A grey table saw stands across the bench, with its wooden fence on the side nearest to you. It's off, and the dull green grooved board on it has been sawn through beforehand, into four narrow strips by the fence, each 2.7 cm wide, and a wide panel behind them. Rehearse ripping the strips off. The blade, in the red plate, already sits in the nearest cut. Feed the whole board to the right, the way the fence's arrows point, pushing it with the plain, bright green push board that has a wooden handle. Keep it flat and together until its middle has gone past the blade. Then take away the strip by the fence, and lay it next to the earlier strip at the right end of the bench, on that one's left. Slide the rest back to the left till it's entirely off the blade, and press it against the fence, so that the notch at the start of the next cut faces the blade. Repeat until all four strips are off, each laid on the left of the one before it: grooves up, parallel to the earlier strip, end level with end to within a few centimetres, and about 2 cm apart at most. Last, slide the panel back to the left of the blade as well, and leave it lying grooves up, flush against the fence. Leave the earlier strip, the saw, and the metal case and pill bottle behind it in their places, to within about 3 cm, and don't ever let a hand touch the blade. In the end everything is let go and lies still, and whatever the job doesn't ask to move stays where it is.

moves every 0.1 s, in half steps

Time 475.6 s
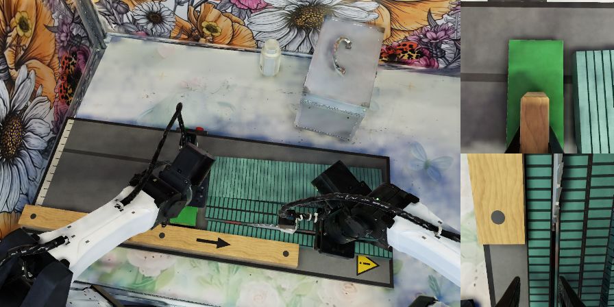C564 R542707297477597504515500599037 L473711332505587548599503486020

L517498503499504496490
L515496503
L511496504
L506498501
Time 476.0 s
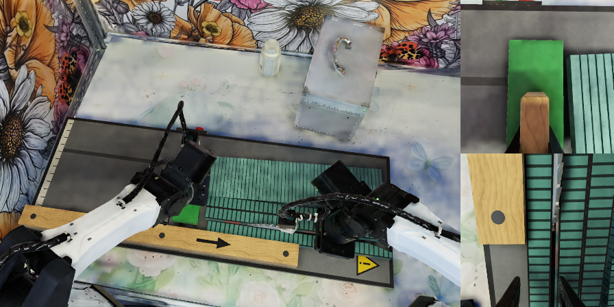C564 R542707297477597504515500599037 L475710333506587548599501485020

hold
hold
hold
L516500499499506494490
L535502500500514488490
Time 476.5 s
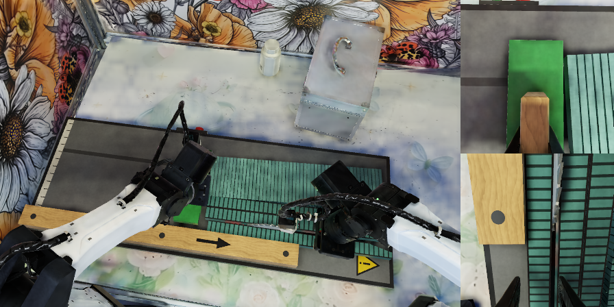C564 R542707297477597504515500599037 L476710332508587548599500484020

L549496499501520482490
L559492500502524479490
L563492499502528479490
L566492496502530479490
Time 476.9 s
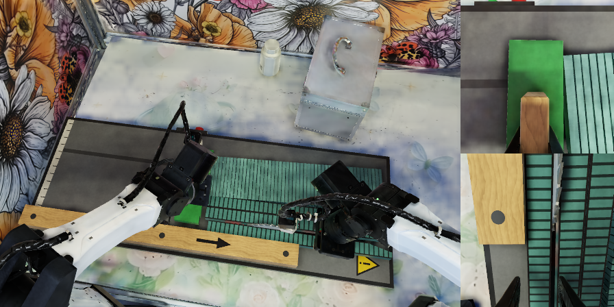C564 R542707297477597504515500599037 L476710333509587548598500483020

L570492495502532477490
L574492495500534478490
L578492492500536476490
L581490489500538476490
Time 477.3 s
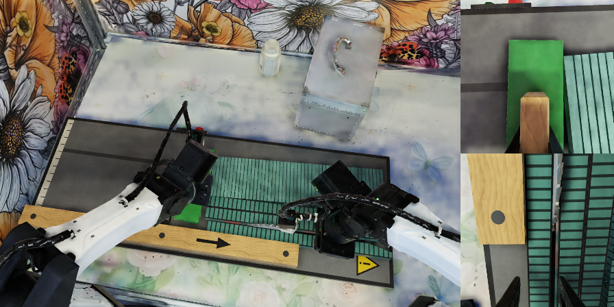C564 R542707297477597504515500599037 L477711333509587548598501480020

L583488489499538474490
L587488488497540474490
L585488487497536474490
L583488487497532474490
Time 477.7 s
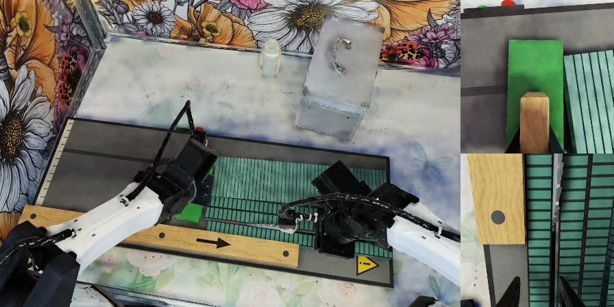C564 R542707297477597504515500599037 L478711333511587548597501476020

L583486485497522472490
L585486485495514470490
L589486484495506470490
L586486482495500470490
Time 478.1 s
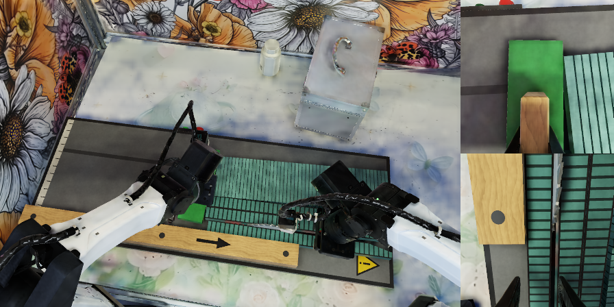C564 R542707297477597504515500599037 L479711333509587548598500480020

L582486483494496469490
L582486483494494467490
L581486485494492467490
L579486486494492465490
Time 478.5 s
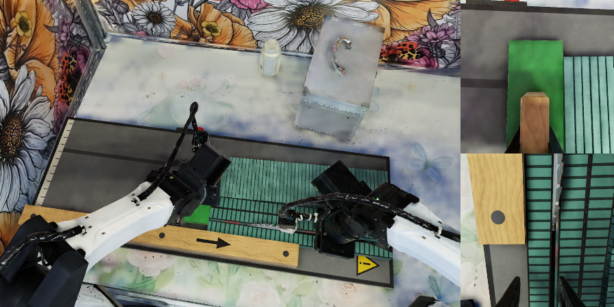C564 R542707297477597504515500599037 L481711333506587548599500488020

L577486486494490465490
L577488486493488463490
L577488488493490463490
L579488490493496463490
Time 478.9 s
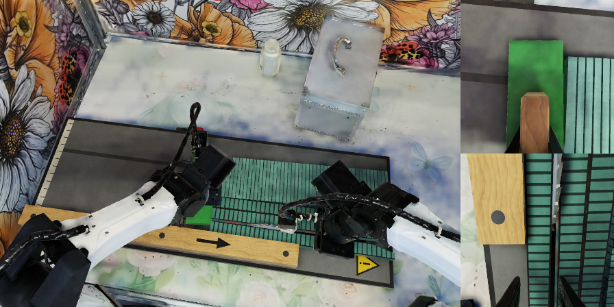C564 R542707297477597504515500599037 L480711332502587548600501494020

L561492489495496470490
L543496490496496478490
L525498489498494486490
L508500490499494494490
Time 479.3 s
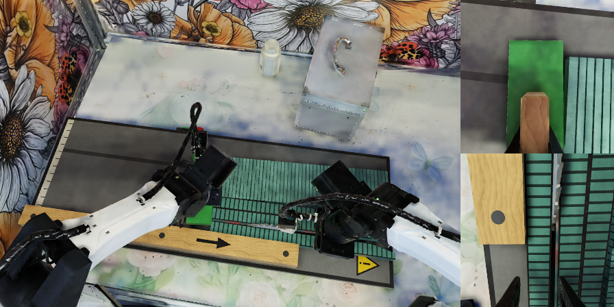C564 R542707297477597504515500599037 L480711332501587549600502495020

L508500490499494494490
L499496496499498496490
L492490499499500496490
L487486504497502496490
L487486504
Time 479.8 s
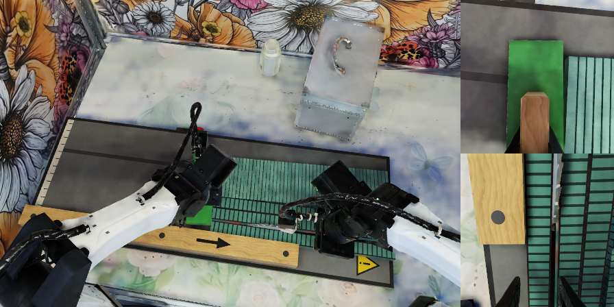C564 R542707297477597504515500599037 L480711332502588548600501494020

L481474507500504498490
L475462511502506500490
L477464508
L482470503
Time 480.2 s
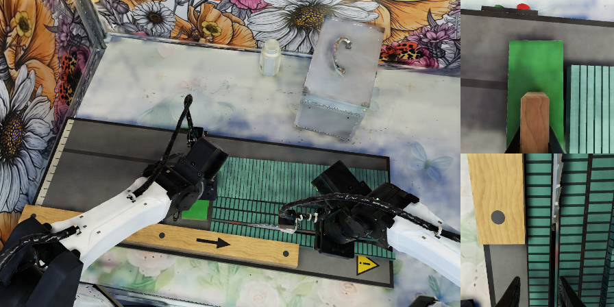C564 R542707297477597504515500599037 L479708334504587548600500492020

L489482498
L489490494
L489490494
L489488496
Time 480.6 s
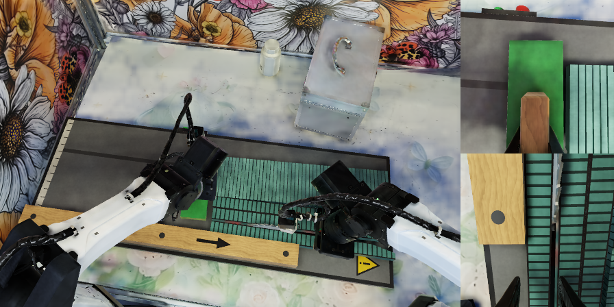C564 R542707297477597504515500599037 L478707334504588548600500490020

L489490498
L492492499
L496496501
hold
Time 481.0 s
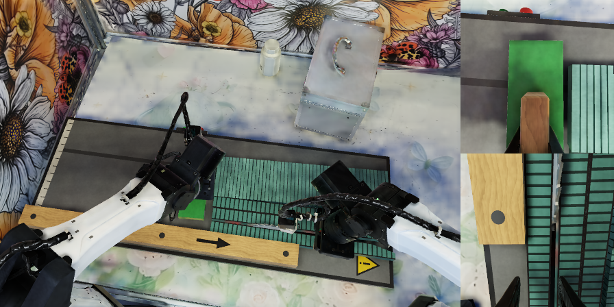C564 R542707297477597504515500599037 L477706334504588548600500491020

hold
hold
hold
R500500500500500500494
R500500500500500500494
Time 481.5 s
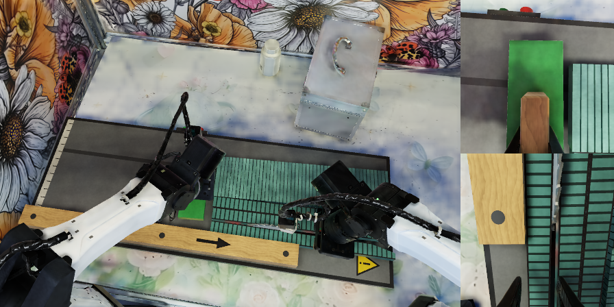C564 R542707297477597504515500599033 L477706333504588548600500491020

hold
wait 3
R498512502
R498522502
R498526502
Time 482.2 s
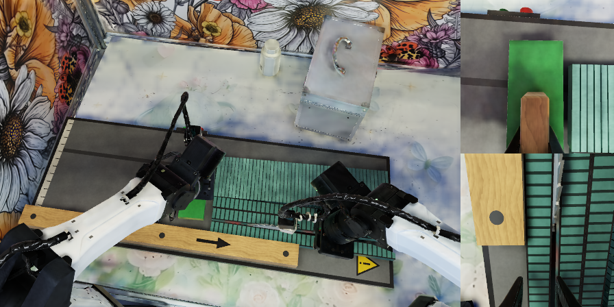C564 R542708297478597503515500599031 L477706334504588548600500491020

R498528502
R495522505
R495518507
R495516507
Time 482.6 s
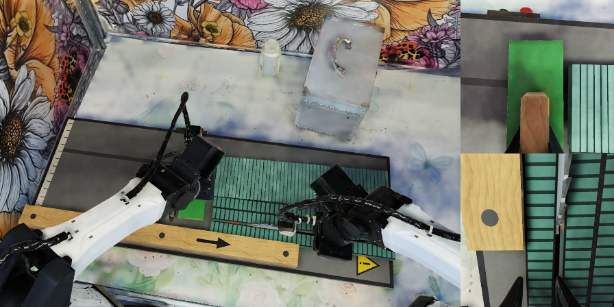C564 R542712297478597503515500599031 L477706334504588548600500491020

R495518505
R496518503
R498520502
R498514502
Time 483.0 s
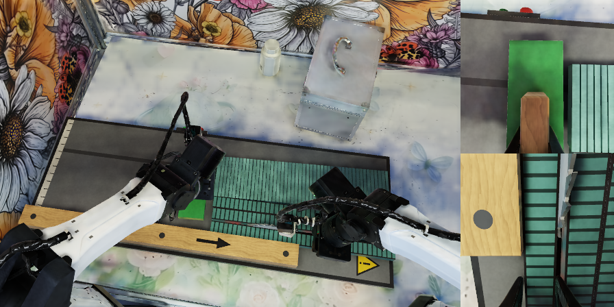C564 R542714297478597503515500599031 L477706334504588548600500491020

R498508502
R496504503
R498504502
R498504502
R498504502
R498504502
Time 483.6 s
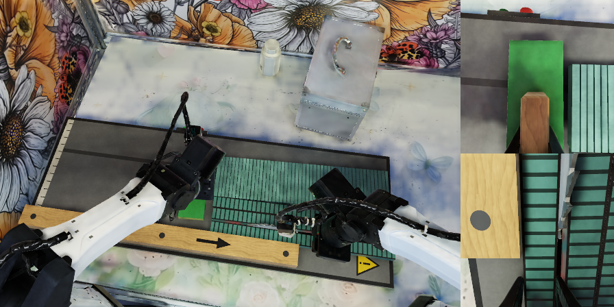C564 R542714297477597503515500599031 L477706334504588548600500491020

hold
hold
hold
hold
hold
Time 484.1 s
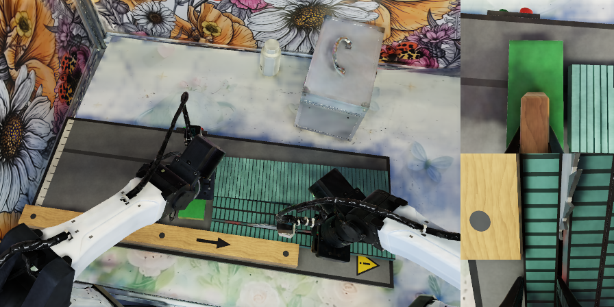C564 R542715297477597503515500599031 L477706334504587548600500491020

R498500502502500500468
R498500502502500500468
R500500500500500500474
R500500500500500500474
R500500500500500500474
R503470495
R506440491
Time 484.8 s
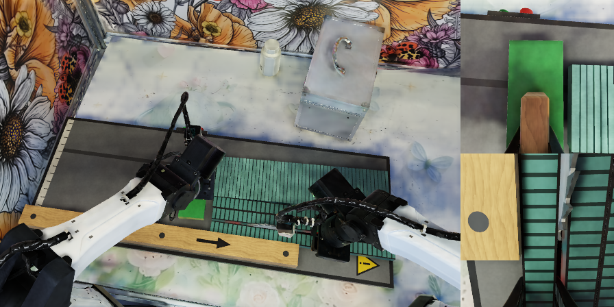C564 R542714297478597503515500599027 L477706334504587548600500491020

R510412490
R513386492500498502490
R510390490
R530402484501496506490
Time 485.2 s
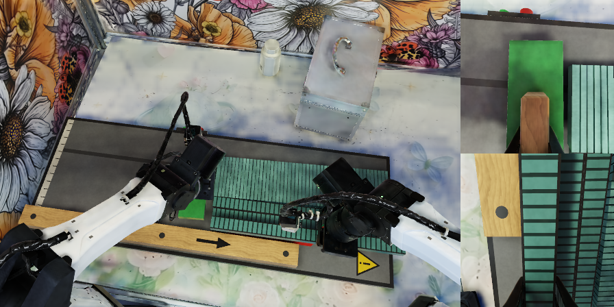C564 R543702297479598505515499599027 L477706334504587548600500491020

R549416481499496506490
R575442474499496504490
R582460469497494505490
R584476469497498505490
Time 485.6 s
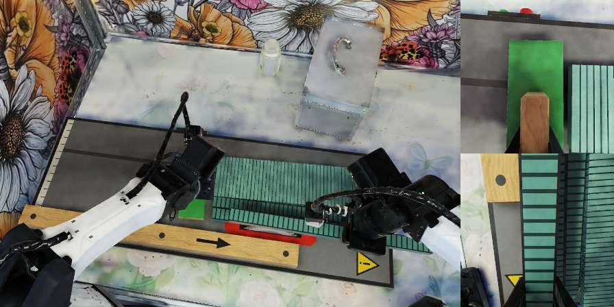C564 R554695297478597507518497598027 L477706334504587548600500491020

R584488469497500505490
R583492473497508505490
R578490480497514505490
R575488489499522506490
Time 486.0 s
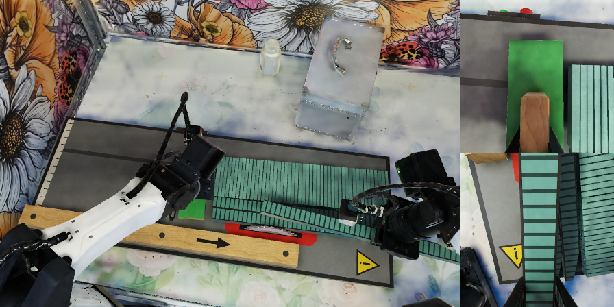C564 R570696296480598508529498596027 L477706334504587548600500491020

R574490493499528506490
R571492501499536506490
R567494508499540508490
R564494515501542508490
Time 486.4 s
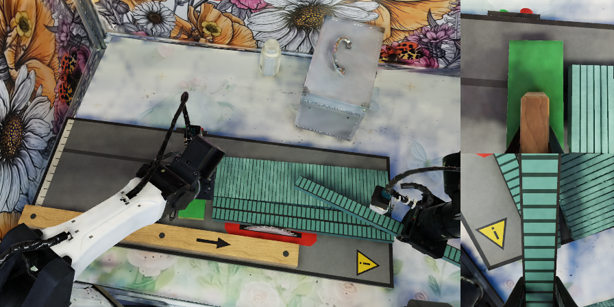C564 R583696298483598513551498586027 L477706334504587548600500491020

R565492521501544508490
R565488525505546505490 L501486504496502503490
R568484526507548505490 L503472508495502505490
R568478528509552503490 L526464510497502505490
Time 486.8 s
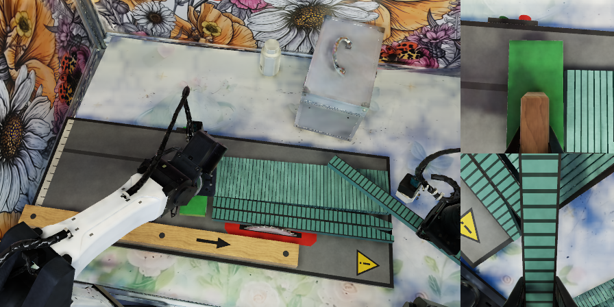C564 R595698300485598515571500570027 L479702336504587549600500491020

R572478530509554503490 L541468505497502505490
R572478528508554501490 L557490492495502507490
R574480527508556501490 L568506482493500505490
R574480525508556499490 L569514477493498505490
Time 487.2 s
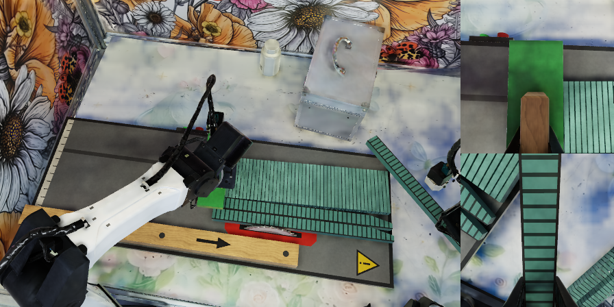C564 R606699303490598519588500548027 L491699337506587549599501487020

R576480527508558499490 L565514478493496505490
R576480527508558499490 L564510482497496505490
R578480529508560499490 L566508484497496505490
R578480529509560496490 L564508484497496507490
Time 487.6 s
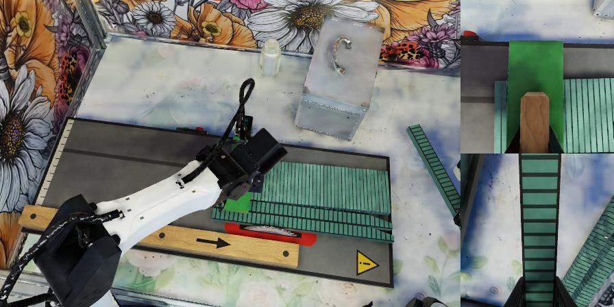C564 R617700306495598521598500521027 L505700335507587549599501486020

R580480528509560496490 L564508484497496507490
R581492530511560496490 L562508483497496507490
R583502530511558496490 L560510481497496507490
R566526529509546496490 L560510481497496509490
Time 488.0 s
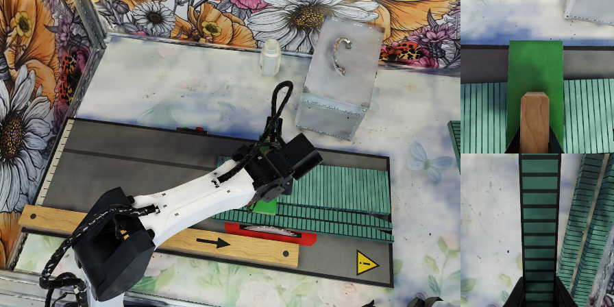C564 R627703308501598521600500493027 L519700334508587549599500484020

R551542525509534494490 L558512481496496509490
R534556520509520494490 L558514483496496509490
R521558513508512497490 L552516483496496509490
R518538511507508495490 L530516484497496509490
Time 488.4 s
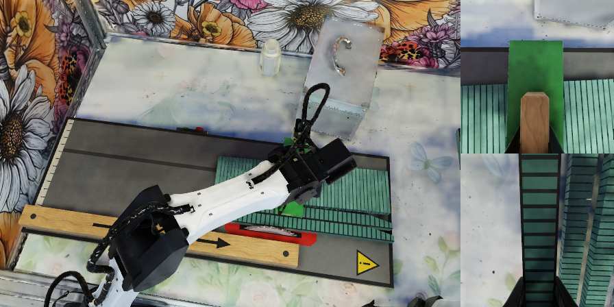C564 R630714309503598520599501484027 L533700333510587549599498483020

R521528515509506494490 L514516487499496506490
R521522515511506492490 L501516492499496506490
R519524513509504494490 L501512496501496504490
R514520508506504497490 L504512499502496502490
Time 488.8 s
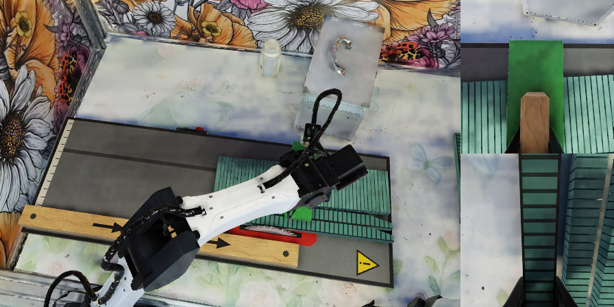C564 R630721310504598522599500483027 L537702331510587549599498483020

R514508510506504497490 L500510498
R514502508506504497490 L494514499
R511502506506504497490 L489518498501498506490
R509506503 L485526495499498508490
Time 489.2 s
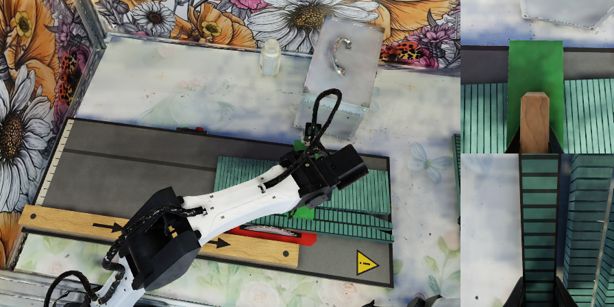C564 R631723310505597522599499483027 L538702332512586550599496484020

R506510501502504500490 L481532493498498511490
R506510501 L478538490498498511490
R506506501 L476542488496498513490
R509498503 L476538488496498513490
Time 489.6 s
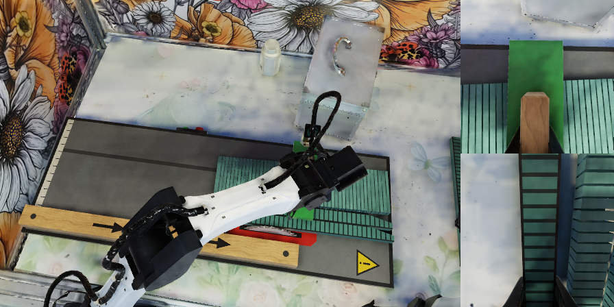C564 R631726310505597522598499483027 L537703332511586550599497484020

R506496501 L478530490498498511490
R506494501 L480526491498498511490
R506494501 L480526489498498511490
R506494501 L480524489498498511490
